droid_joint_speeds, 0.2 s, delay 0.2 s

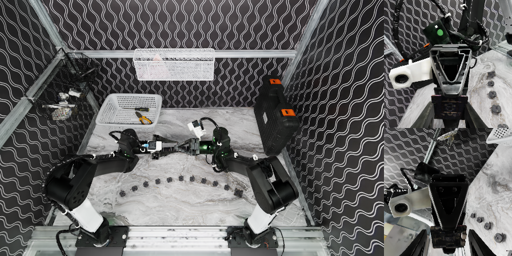R joints 25 96 46 48 -65 59, 295 -1 229, 0 100 -1, 47 -1 -88, 52. L joints -24 98 44 58 68 26, 298 13 228, 0 -100 2, -88 -1 -48, 37. Camera -125 -62 879, 63 0 -78, 0 -100 0

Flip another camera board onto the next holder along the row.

[0.00, -0.01, 0.00, -0.03, 0.01, 0.00, 0.66, 0.00, 0.00, 0.01, 0.00, 0.03, -0.01, 0.63]
